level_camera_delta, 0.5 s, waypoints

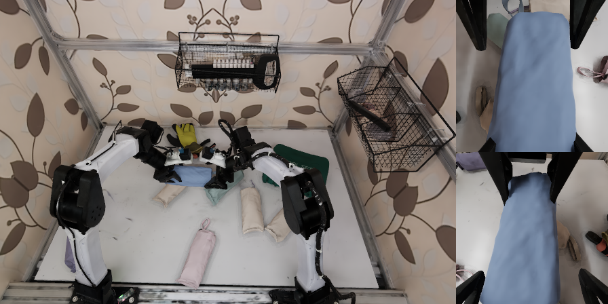R -66 755 527, -82 58 2, 2 -1 100, 97. L -166 759 522, 61 79 -3, -2 -2 -100, 51. Camera 885, 0 77 64, 100 0 0

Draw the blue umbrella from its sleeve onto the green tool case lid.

R499510497497500499500 L500500500500500500493
